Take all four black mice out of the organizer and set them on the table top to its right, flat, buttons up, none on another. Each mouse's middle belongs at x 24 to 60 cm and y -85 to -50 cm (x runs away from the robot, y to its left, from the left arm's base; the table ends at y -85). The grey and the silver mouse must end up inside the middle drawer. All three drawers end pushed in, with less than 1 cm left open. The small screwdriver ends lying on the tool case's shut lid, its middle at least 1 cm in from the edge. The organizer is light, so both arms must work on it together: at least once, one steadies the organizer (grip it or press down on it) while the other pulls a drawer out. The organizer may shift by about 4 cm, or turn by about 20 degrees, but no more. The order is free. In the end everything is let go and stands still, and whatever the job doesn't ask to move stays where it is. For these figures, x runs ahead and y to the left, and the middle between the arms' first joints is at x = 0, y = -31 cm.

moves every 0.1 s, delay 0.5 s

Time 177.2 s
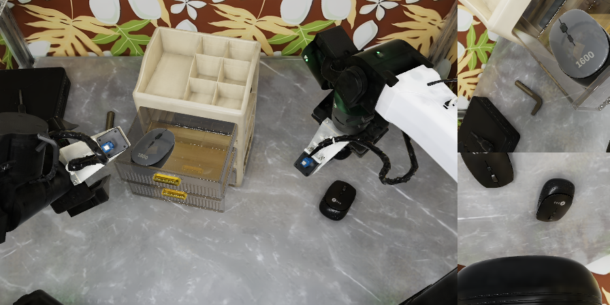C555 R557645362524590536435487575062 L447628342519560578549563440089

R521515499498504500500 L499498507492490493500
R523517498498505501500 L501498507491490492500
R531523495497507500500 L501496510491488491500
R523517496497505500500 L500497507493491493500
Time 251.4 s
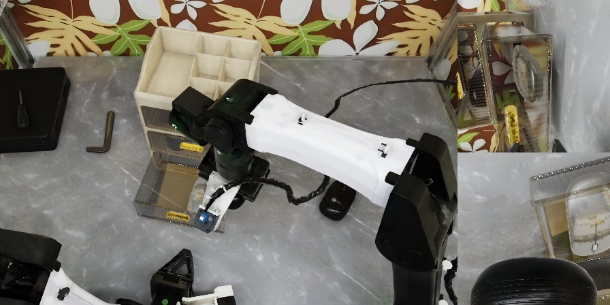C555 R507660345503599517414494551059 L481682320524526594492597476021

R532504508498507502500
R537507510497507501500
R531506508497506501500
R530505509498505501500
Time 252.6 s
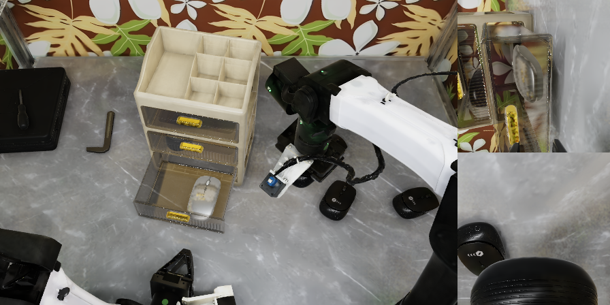C555 R540663358508599513433496574059 L481682320524526594492597476021

R529512511498504500500
R534514514497506500500
R529515512497505500500
R529516513497505500500
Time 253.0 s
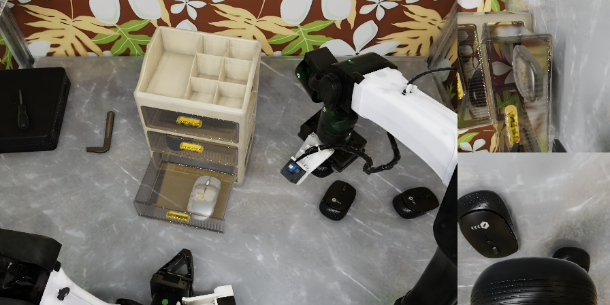C555 R551663364509599514439495579059 L481682320524526594492597476021

R529514515498505500500
R533514519498506500500
R528511517499505500500
R528512517500505500500
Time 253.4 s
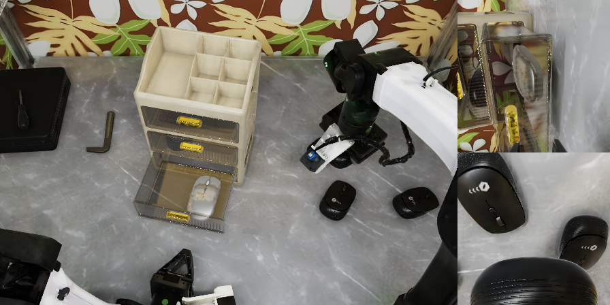C555 R562665368511598513445495583059 L481682320524526594492597476021

R530513516500506500500
R534515520500507500500
R529514517499506500500
R527519516499507499500
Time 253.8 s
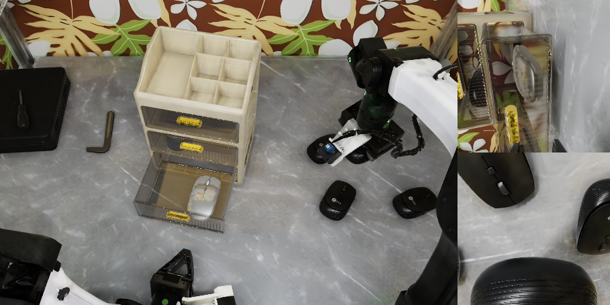C555 R572668373513598512451496587059 L481682320524526594492597476021

R527523515499508499500
R530528516500510499500
R526525513500509500500
R517527509500506500500
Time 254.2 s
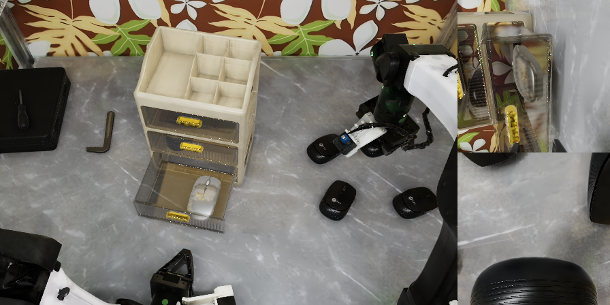C555 R583671379514598512458495591059 L481682320524526594492597476021

R506527505500503500500
R501530502
R500532497
R499529496
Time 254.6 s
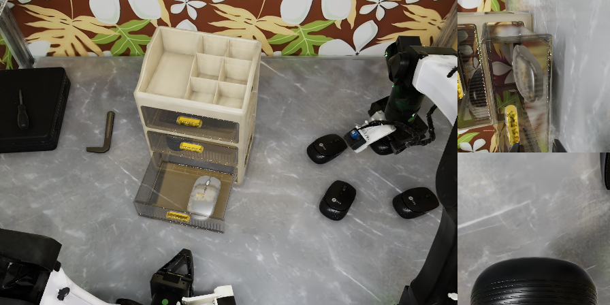C555 R591678383516598510465496594059 L481682320524526594492597476021

R499525497
R499522497
R499522495
R499522494497502501500
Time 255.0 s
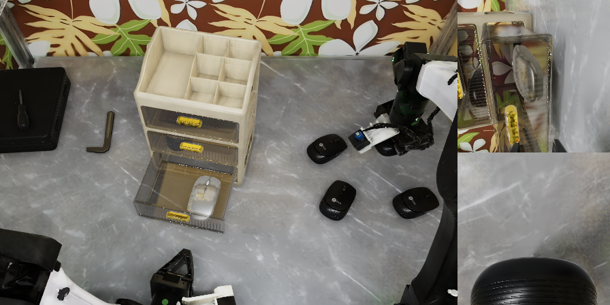C555 R593683385516598511467494594059 L481682320524526594492597476021

R499522493497502501500
R499521493497502501500
R499520493497502501500
R499517493497502501500
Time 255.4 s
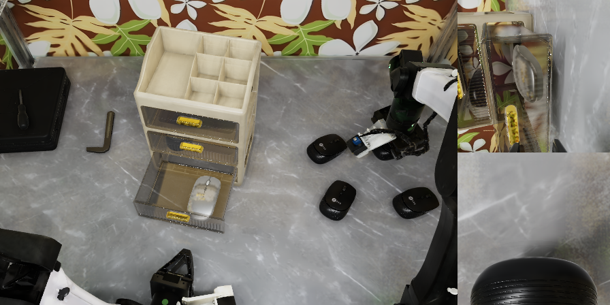C555 R593687386516598512467494594059 L481682320524526594492597476021

R499515493497502501500
R499514492496501501500
R499514492496501501500
R499514492496502501500
